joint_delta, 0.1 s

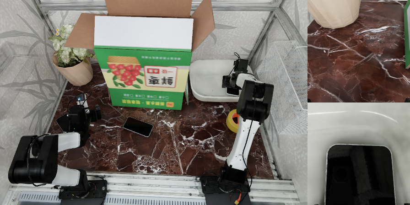R joints -16 133 96 -18 6 -6, 544 -482 23, 53 -26 -81, -25 -96 14, 82. L joints -1 83 21 36 -10 -1, 371 325 91, 89 15 -43, 14 -99 -6, 93. Camera -143 -19 878, 56 1 -83, -3 -100 -3

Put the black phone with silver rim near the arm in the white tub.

R513470540385518514499 L543435462403445413500
